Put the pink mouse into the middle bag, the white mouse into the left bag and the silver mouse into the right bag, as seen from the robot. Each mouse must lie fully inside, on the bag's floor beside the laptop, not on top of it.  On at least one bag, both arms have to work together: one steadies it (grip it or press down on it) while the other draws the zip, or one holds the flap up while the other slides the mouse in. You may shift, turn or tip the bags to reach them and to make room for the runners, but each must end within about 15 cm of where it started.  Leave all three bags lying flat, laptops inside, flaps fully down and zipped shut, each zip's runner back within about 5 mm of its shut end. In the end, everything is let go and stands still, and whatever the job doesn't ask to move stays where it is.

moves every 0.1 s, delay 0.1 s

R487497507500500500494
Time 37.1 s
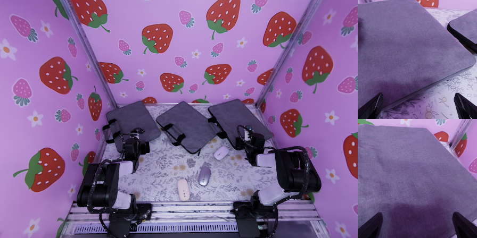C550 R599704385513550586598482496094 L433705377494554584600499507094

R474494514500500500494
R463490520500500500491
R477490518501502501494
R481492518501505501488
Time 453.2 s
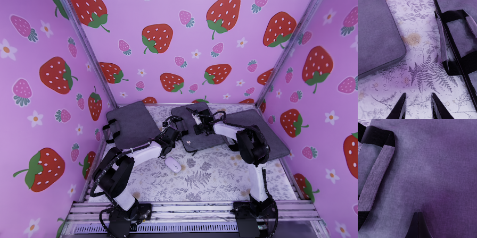C550 R525710407472581552588500547000 L475698378491572569600506507032

R494431526520502510500 L512493506502504495500
R494430527520502510500 L512492506502504495500
R494431527520502510500 L512493506502504495500
R494431527520502510500 L511493506502504495500
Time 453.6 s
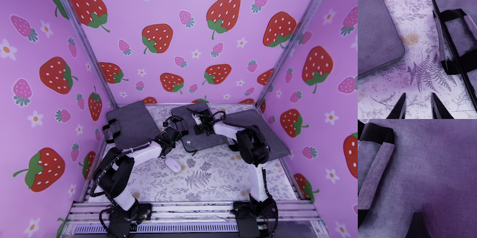C550 R525711407473581552588500547000 L475698378492572569600506506032

R494430527520502510500 L512493505502503495500
R494433527520502510500 L510493505502503496500
R487440511517500509500 L496491513501502497500
R481453494513498507500 L481489521
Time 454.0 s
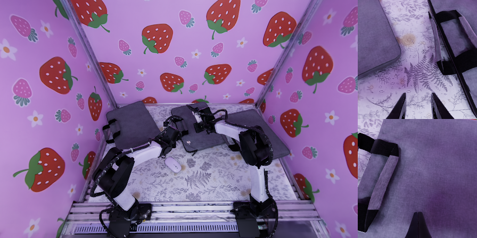C550 R524700410469575559588500547000 L477698379496572569600503502032

R479469477508496504500 L469487527
R482488476504496502500 L476490520
R484498473501497500500 L478494517501501500500
R486499472500498500500 L476496516501500500500
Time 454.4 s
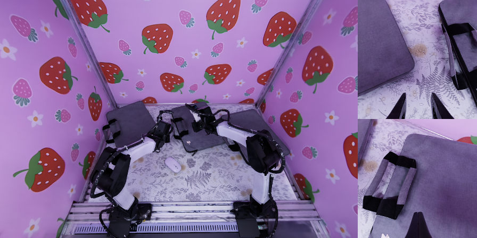C550 R517692401463571560585500553000 L467695386495572569600502505032

R486496466500497500500 L469496518501498499500
R489493474 L473496516
R488495472501498500500 L473498514501497500507
R488500470500498499500 L471499513500496500507
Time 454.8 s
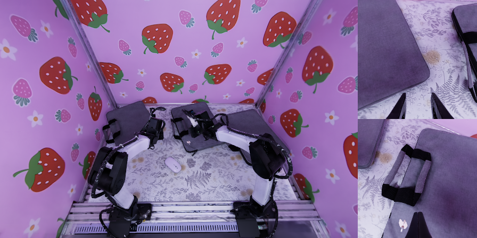C550 R512690392460571558582500557000 L457694390493572569600501509035

R487505463498498498500 L464502514500495500500
R489503472 L470502511500495500500
R490504473500499500519 L471505511500495500500
R491507472501499501519 L469508511499495500500
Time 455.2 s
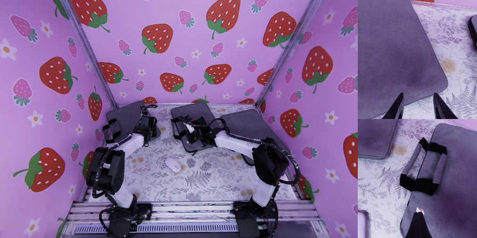C550 R507691380458573554579500561006 L446694393488571569599501516039

R490510466502498501512 L462509513499494500500
R488505476503498503500 L468510511498495500500
R485503478505498504522 L470511511498495500507
R484504478506499505522 L469511511498496500507
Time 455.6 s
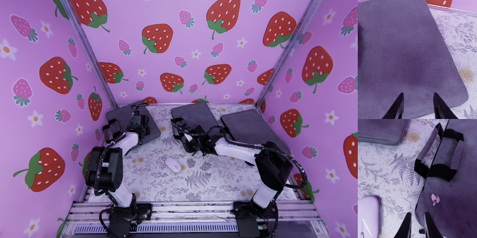C550 R504695369457575550576500565028 L434694396483571568597501524042

R483508472506499505512 L462512513499494500500
R485504479505499505500 L468512510499495500500
R485503480506499506523 L469512511499495500505
R484502480506500506523 L468511512498495500505
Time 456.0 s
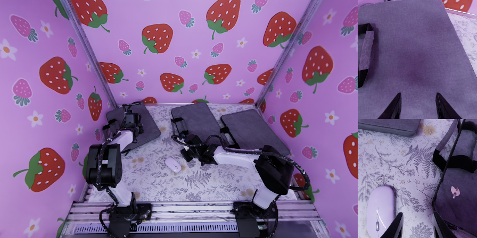C550 R500699359454574549573500568050 L423695399478571567595501530047

R483506473506499506512 L462511515499494500500
R484504478505499506500 L468511511498495500500
R485504479505500506522 L468513509498495500500
R485504479506500506522 L467513510498495500500
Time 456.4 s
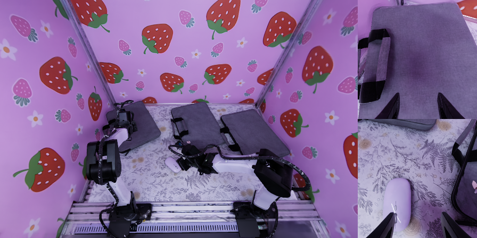C550 R496703348450572548570500572072 L412696402474571566593501537050

R483506476506500506512 L463514512498494500500
R485506478505499505500 L468514510498495500500
R491502492504502505500 L473513508498496499507
R497501503503503504500 L478513507498497499507
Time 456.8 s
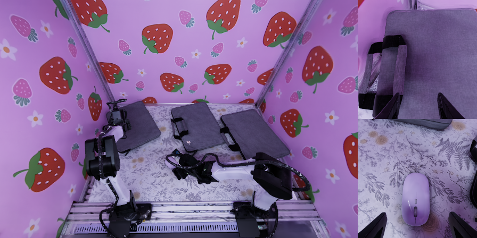C550 R491704339446569548566500575084 L401697405469570564591501542053

R500503507503504503500 L480513507498497499500
R501504506502503502500 L481514505497497499500
R501505505502503501500 L485515504497497499500
R501505505501503501500 L488515504497498499500
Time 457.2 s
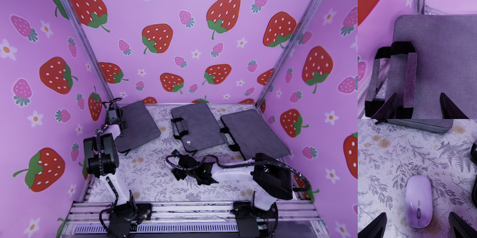C550 R490703340445568550567500574084 L395696407467570564589500545056

R501505504 L489516502497498499500
R501506503 L489516502496498499500
R501504502 L489515502496498499500
R501502501 L490515502497498499500
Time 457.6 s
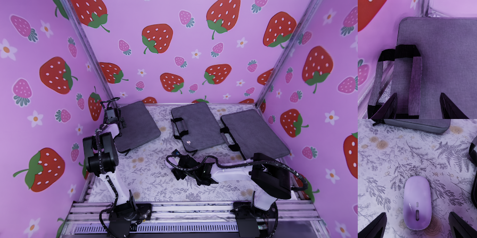C550 R491705341446567551569500573084 L392696408466569563588500547056

L493516500496499499500
L495517498496499498500
L497517499496500498500
L498516499496500498500
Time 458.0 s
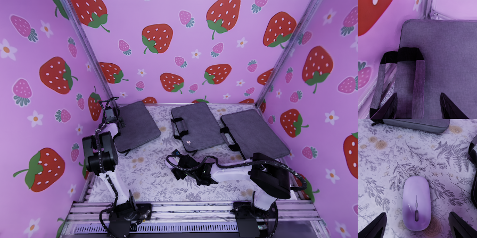C550 R491705341446567551569500572084 L391696408466569563588500548056

L498516499496500499500
L499516499496500499500
L499514498496500499500
L499509498
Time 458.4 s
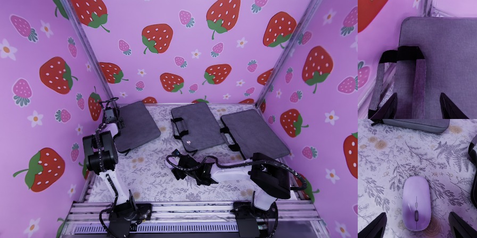C550 R491705341446567551569500572084 L391700408466571562588501547056

L499503499
hold
hold
hold
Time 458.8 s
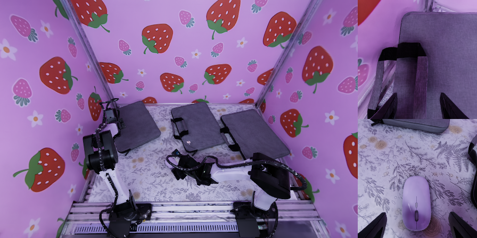C550 R491705341446567551569500572084 L390700408466572561588501548056

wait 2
R495511503 L497506508
R490522507 L493511516
R487530509500500500496 L492515518
R486527509 L493516514
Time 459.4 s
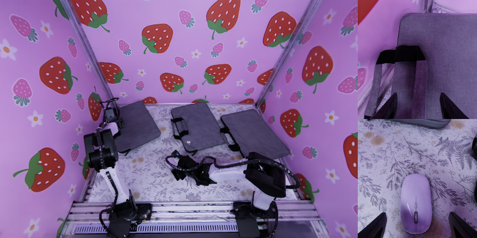C550 R491713342449570551569498572083 L389703412467572560588501547056

R484509508502499505500 L496509508
R484502506503499506500 L497505506
R486500505503498506500 L497502506503499501500
R488504504503498505500 L497502506503499501500
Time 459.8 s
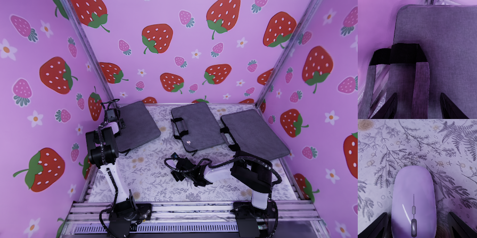C550 R489718343449569551570498572080 L388707413467574559588501547056

R491505502502498504500 L498506504
R493505501502499503500 L498507504
R495506500 L499506503
R497505500 L499508502
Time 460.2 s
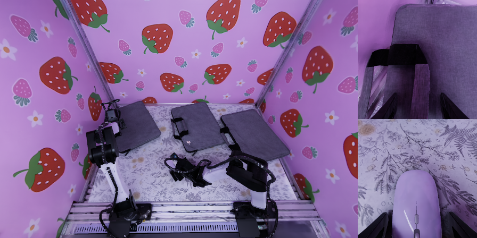C550 R487719344447566552570500572080 L388709414467573560588501547056

R499506499 L499509501
R500506498 L500512500
R500505498 L500511499
R500505498 L500509498
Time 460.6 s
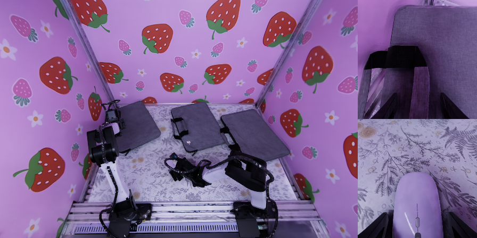C550 R487719344446566553570500572080 L388710415466572561588501547056

R500506498 L501508497
R500505498 L501507497
R501505498 L501507496
R502505497 L501508496
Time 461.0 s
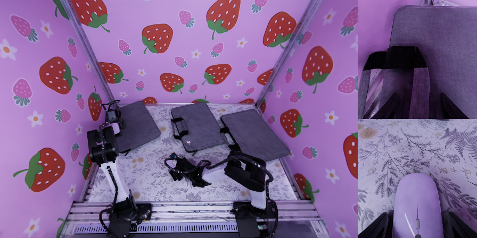C550 R486719345446565553570500572080 L388710415466572561588501547056

R502505498 L501507496
R502505498 L501507496
R502505498 L501507495
R502505498 L501507495
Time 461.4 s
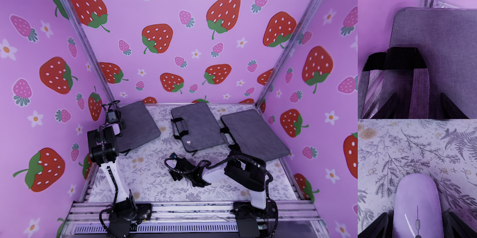C550 R486719345445565553570500572080 L388710416466570563588500547056

R502505498 L501506495
R503505498 L501506495
R503505498 L501506495
R503502498 L501503495
R503499499 L501500495
R502499498499499498494 L501499495498500499494
R502500498499499498494 L501500495498500499494
R503500498499499498488 L501500495498500499488
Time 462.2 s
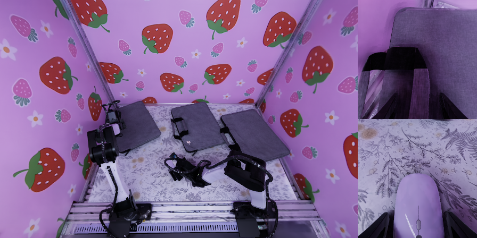C550 R486719344445565553569500572075 L387710416466570563588500548051

R503499499499500498488 L502500495498500499488
R503500499499500498488 L502500496498500499488
R503500499499500498488 L502500496498501499488
R504500499499501498488 L502500496498501499488
